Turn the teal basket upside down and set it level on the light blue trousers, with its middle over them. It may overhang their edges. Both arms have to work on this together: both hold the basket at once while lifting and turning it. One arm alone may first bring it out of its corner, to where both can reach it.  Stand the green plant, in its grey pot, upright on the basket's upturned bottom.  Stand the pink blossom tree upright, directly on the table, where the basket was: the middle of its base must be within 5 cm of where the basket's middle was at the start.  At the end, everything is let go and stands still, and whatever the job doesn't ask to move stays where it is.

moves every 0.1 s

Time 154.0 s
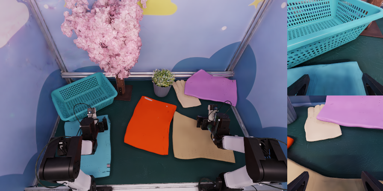C550 R598705380499553585600503499091 L438706376492545589599497510091

L500494500500498498464
L500488500500496496464
L500472500500492491482
L499456502501488487500
L498446504501484483500
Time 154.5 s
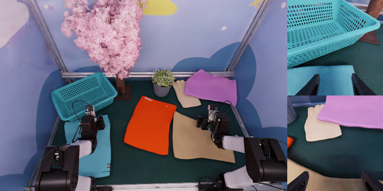C550 R598705380499553585600503499091 L438697376491544589598488516056

L497450501498482481500
L496470497494481480500
L495486495492480479500
L494499495492480479500
L493502497494480479500
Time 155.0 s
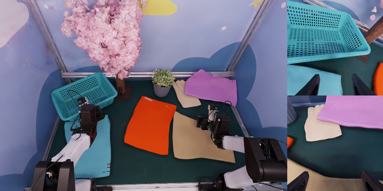C550 R598705380499553585600503499091 L438685378484549585587466536056

L493501500496479479500
L494500502497479479500
L495500503498479479500
L495499503499479480500
L495499503499479480500
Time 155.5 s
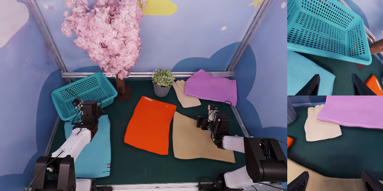C550 R598705380499553585600503499091 L437686379478557579565448555056

L495499503499479480500
L495498503499479480500
L495499503498479480500
L495499502498480480500
L495500502498480480500
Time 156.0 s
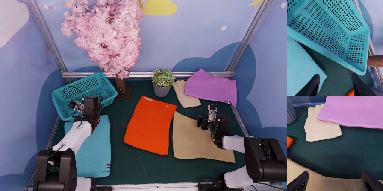C550 R598705380499553585600503499091 L436686381476563574536435567056

L495501501498480480500
L495501501497480480500
L495501501497480479500
L495501501497479479500
L495502500497480479500
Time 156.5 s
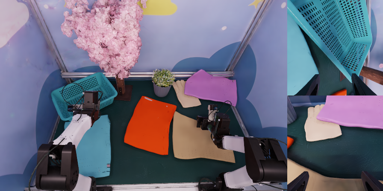C550 R598705380499553585600503499091 L435686383476570567503431572056

L496503500497480479500
L496503499497480479500
L497503500497480479500
L497502500497481479500
L497502500497482480500
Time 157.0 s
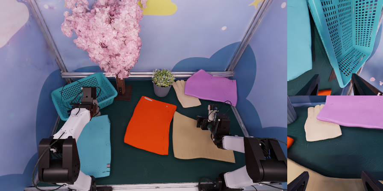C550 R598705380499553585600503499091 L434686384479576562470435570056

L498502499497485483500
L499502498497488487500
L500502497497492491500
L499501497497495495500
L498501498497497497500
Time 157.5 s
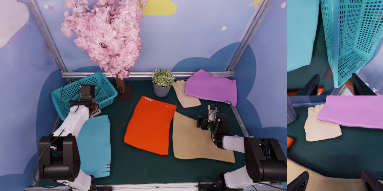C550 R598705380499553585600503499091 L435687384482579559454441566056

L498500498498498498500
L497500499
L498499499
hold
hold
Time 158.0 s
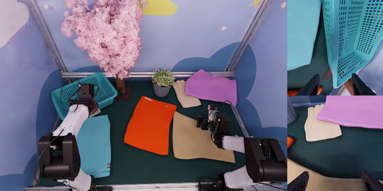C550 R598705380499553585600503499091 L434687384483580557452442566056

hold
hold
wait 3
L499504502
L498507504
L496515509500500501500
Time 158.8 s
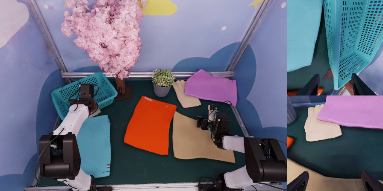C550 R598705380499553585600503499091 L433688384483581556452443567056

L495521514
L494525517500500502500
L494525516
L495519513
L495514512502501503500
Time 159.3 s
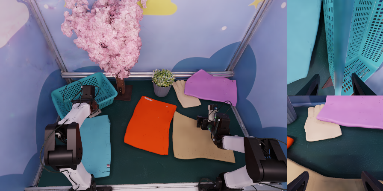C550 R598705380499553585600503499091 L431697389482582554451445567056

L496512510502501503500
L496512508
L496511506
L495510505
L496508503
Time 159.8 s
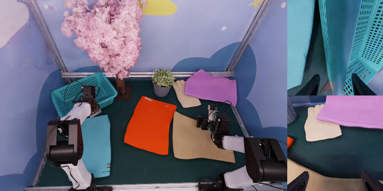C550 R598705380499553585600503499091 L431701392482581555451444567056

L496509503
L497510503
L497510503
L498510502499501502460
L499510500499501501460
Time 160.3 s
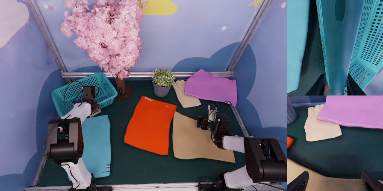C550 R598705380499553585600503499091 L430701394480580556452442566026

L499509499498501501464
L500509499498501500484
L500507500499500500488
L500507500499500500488
L500507499499500500488
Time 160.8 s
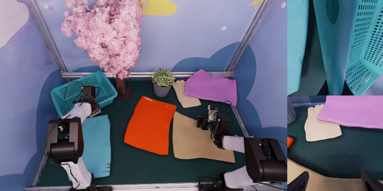C550 R598705380499553585600503499091 L430702394480581556454442567013

L500506499
L500506499
L500506499
L500506499
L500506498
L500506498
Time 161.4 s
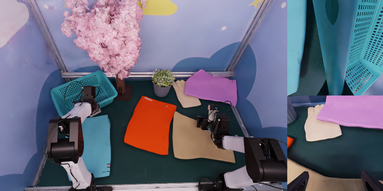C550 R598705380499553585600503499091 L429702394480580556454441567013

L500506497
L500506497
L500506497
L500506497
L500506497
L500506497
L500506497
L501502497
L501497496
L502486495
L503475495
L503464491
L503454490500502500490
L501451480503507501490
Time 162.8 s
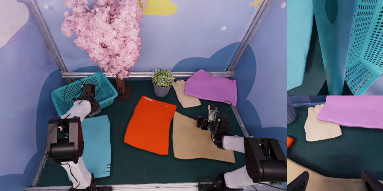C550 R598705380499553585600503499091 L431700392482584551452447570013

L499449471505512502490
L496452461506516502490
L496460456506519503490
L500470466505517503490
L502472468506520503490
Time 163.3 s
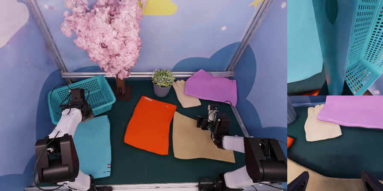C550 R598705380499553585600503499091 L428693377491585553461449576013

L503471467507522503490
L502471472507519503490
L505469470508521504490
L508470470508524504490
R499492499502498501460 L518475471508528503490
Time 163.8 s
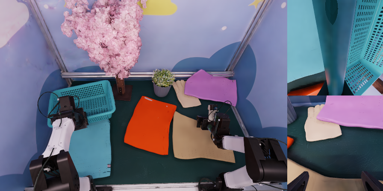C550 R598705380499553585600503500081 L427690364503584554475449582013

R497485498503496503460 L527476476507530503490
R494470496507493505475 L536479485508531503490
R493459495509490508494 L539480490508530502490
R492461494508490508500 L535481493508526502490
R487469494504488511500 L536480494508527502490
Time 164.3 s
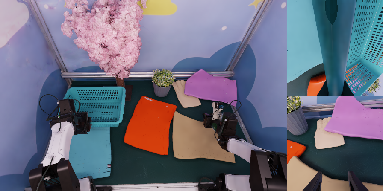C550 R597694378490544589599509507046 L437689358520584550500449586013

R483474495501487515500 L539479493509528502490
R480482497497487519500 L543479492509530501490
R478486498494488522500 L545478492509532501490
R476492498491488524500 L544478492509532500490
R477496497489488525500 L544477493510532500490
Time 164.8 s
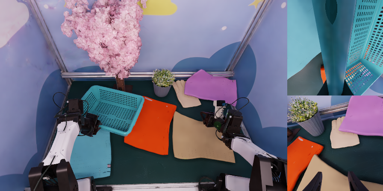C550 R591689377468544584593531519046 L451689355535584541527449582013

R478499498488489526500 L544477495510532499490
R478500497487489526500 L544477496510532499490
R477498497487489526500 L542480499509531498490
R477495497488489526500 L540482501509531498490
R478495497489489526500 L538485504508531497490
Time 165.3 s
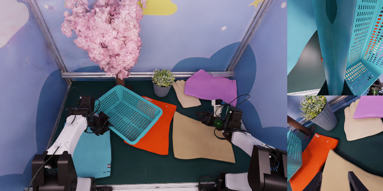C550 R583691375446545571577560520046 L466690354548584526553449568013

R479495497489489526500 L538486506509532497490
R479494497488489526500 L537486507509532497490
R479492498489489526500 L537486507509532496490
R479491498489489526500 L537486507508532496490
R480491498490489526500 L537487506507532495490
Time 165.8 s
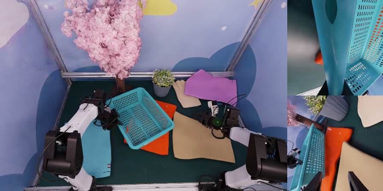C550 R576693374427538557554583514046 L477694358554584508573449545013

R480489499491489526500 L538487504507532495490
R480487500492489526500 L537487502506532494490
R485486501496491519500 L527485497505524495490
R486486500496491518500 L523488495504522495490
R484487499496491518500 L519491492502520496490
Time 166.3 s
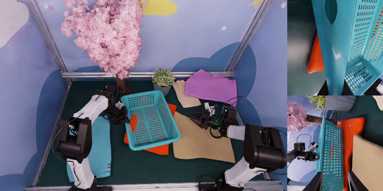C550 R571693373415524548530595505046 L486696363555583495582447520013

R485490499496491516500 L519491493502517496490
R487492497496492515500 L515494491501514497490
R489492496497492513500 L510495487499511498490
R490494496497493512500 L508496487498510498490
R490495496498493510500 L508498487498509499490
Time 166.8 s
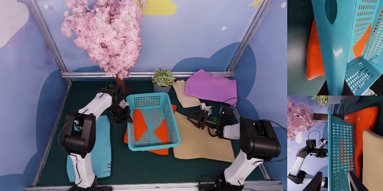C550 R568692374410513541514599499046 L489698365555583491583445509013

R491495496499494509500 L507499486498508500490
R492494496499494508500 L506501486497508500490
R492494496499495508500 L506503486497508501490
R493494496499495506500 L505504486497507501490
R495496496500496504500 L504503486497506501490
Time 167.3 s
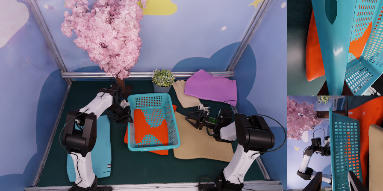C550 R566692373408506538504600496046 L490699365556582490583445506013

R496496497501497502500 L504503486497506502490
R497498497501497501500 L504503486497506502490
R497500497 L504503486497505502490
R498501497 L504503486497505502490
R498502498 L503503486497505502490
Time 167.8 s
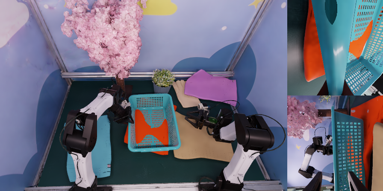C550 R565691373407504536503600496046 L491699364556582489583444504012

R499501499 L500503488497503502490
L497503491496501502490
L496503493496500502490
L496503494497500502490
L496502494497499502490
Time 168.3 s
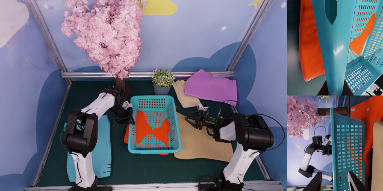C550 R565691372406504535503600496046 L492699362555582487583444501012

L496502495497499501490
L497502495497499501490
L497502495497499501490
L497502496497499501490
L497502496497499501490
L497502496497499501490
L497502496497499501490
L497502496497498501490
L497502496497498501490
L497502496497498501490
L497502497497499501490
L497502497497499502490
L497501497498499502490
L497501497498498502490
L497502497497498502490
L497502497497498502540
L497502497497498501540
L498501498498499501529
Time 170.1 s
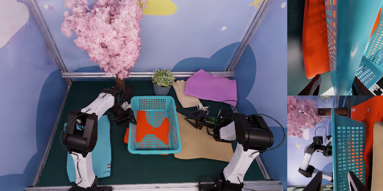C550 R565691373406504535503600497046 L490700361553583485584446502051

hold
L503499501
L503499502
L503498502
L501494502501498497500
L500489502502497495500
L497478503503494491500
L493467504506492488500
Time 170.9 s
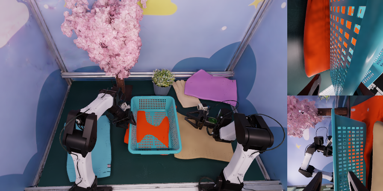C550 R565691373406504535503600496046 L489700359555582482583445508052

L492457507509491484495
L492445516517490480494
L491447522521488477500
L492454523523488475500
L493463526524488473500
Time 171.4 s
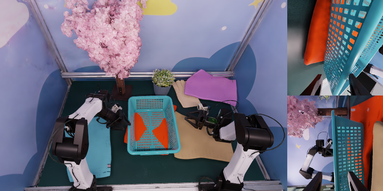C550 R565691373406504535503600496046 L483694356570571491570433523046

L492467529526488473500
L491467531528488473500
L490466533530487474500
L491466533531488474500
L491468534531488475500
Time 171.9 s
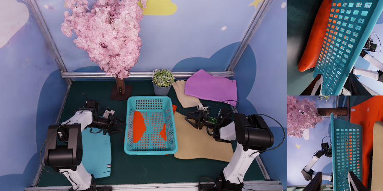C550 R565691373406504535503600496046 L479696356587548511542415532046

L494470534532489476500
L495471534532490479500
L495470533531491485500
L493471533531491488500
L492473532529490489500
